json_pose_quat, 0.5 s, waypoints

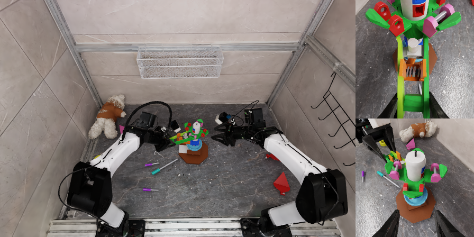R 349 -113 223, 33 80 -50, 92 -38 1, 49. L 340 91 172, 26 -67 -69, -94 -35 -1, 35. Camera -122 67 897, 64 -1 -77, -1 -100 0
{"right": {"position": [0.349, -0.113, 0.223], "rotation": [0.274, -0.719, -0.484, -0.416], "gripper": 0.049}, "left": {"position": [0.340, 0.091, 0.172], "rotation": [0.219, 0.755, -0.526, 0.324], "gripper": 0.035}}

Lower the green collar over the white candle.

{"right": {"rotation": [0.274, -0.719, -0.484, -0.417]}, "left": {"position": [0.341, 0.091, 0.163], "rotation": [0.218, 0.759, -0.525, 0.316], "gripper": 0.022}}
